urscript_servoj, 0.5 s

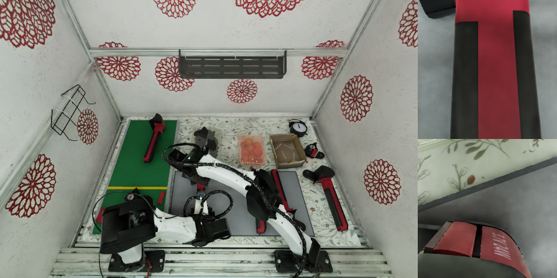R joints 58 137 126 -73 21 78, 319 82 87, 40 -10 -91, -36 -93 -6, 69. L joints -76 97 38 -16 -50 -72, 193 70 30, 79 3 -61, 4 -100 0, 36. Camera -133 32 892, 63 1 -77, 0 -100 -1
servoj([1.0094, 2.3964, 2.2054, -1.2702, 0.3711, 1.3558]) # right
rq_move(68) # right
servoj([-1.3196, 1.6937, 0.6582, -0.2857, -0.8773, -1.2529]) # left
rq_move(158) # left

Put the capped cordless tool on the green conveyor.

servoj([0.9986, 2.3882, 2.4242, -1.4756, 0.2514, 1.3531]) # right
rq_move(66) # right
servoj([-1.3195, 1.6937, 0.6581, -0.2875, -0.8780, -1.2562]) # left
rq_move(255) # left
